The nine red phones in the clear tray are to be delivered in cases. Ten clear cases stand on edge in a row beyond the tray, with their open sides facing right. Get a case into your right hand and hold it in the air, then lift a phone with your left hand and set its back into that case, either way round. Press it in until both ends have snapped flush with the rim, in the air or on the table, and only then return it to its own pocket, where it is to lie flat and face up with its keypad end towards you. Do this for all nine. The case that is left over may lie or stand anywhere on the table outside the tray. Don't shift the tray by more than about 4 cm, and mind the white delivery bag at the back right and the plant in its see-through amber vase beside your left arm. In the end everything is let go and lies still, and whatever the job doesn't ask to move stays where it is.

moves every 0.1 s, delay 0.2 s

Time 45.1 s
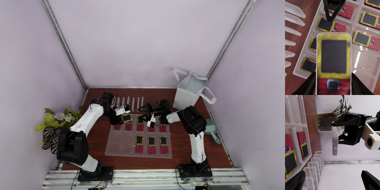C549 R500692365401502485498400505094 L471691356549586513530497405056

R528466509501504501500 L505510492500480496490
R526467508499504500500 L505510492501480496490
R524467507498503500500 L505510492501480496490
R525464506497503499500 L504510493501479496490
R526463505497503500500 L504509494501478496490
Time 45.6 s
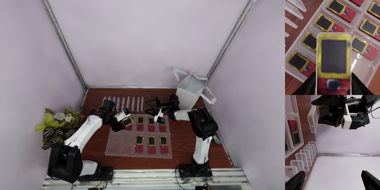C549 R511679371400500493500400499094 L473695348550584522549494413056

R525461505497503500500 L503509495501479496490
R526459502498504500500 L503509494501478496490
R526459501498504500500 L503509495501478496490
R526460499498504500500 L503509495501478497490
R517472499498502500500 L503510493501475496490
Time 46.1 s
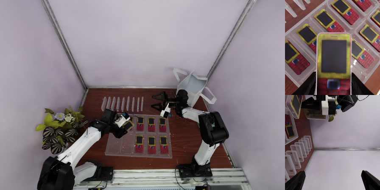C549 R522666374400500499500400500094 L475698340547582532567490426056

R508485499497500500500 L503512491501472495490
R502494499496499500500 L502513488501469495490
R501496499497499500500 L501512489502466494490
R501496500 L500512491502465494490
R501496500 L498512493502463493490
